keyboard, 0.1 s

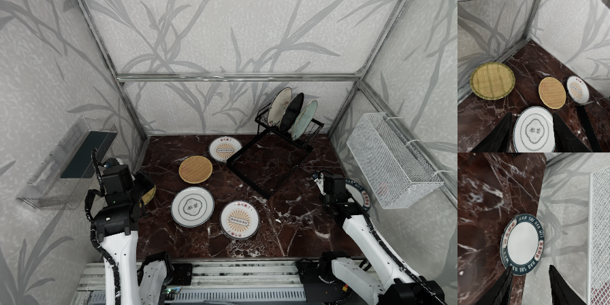R 445 728 397, 53 58 62, 61 -77 20, 43. L -306 583 364, -21 56 80, 79 -39 48, 47. Camera 883, 0 77 64, 100 0 0

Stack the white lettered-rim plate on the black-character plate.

R> d5 f5 s3 k1 l2 L> x1
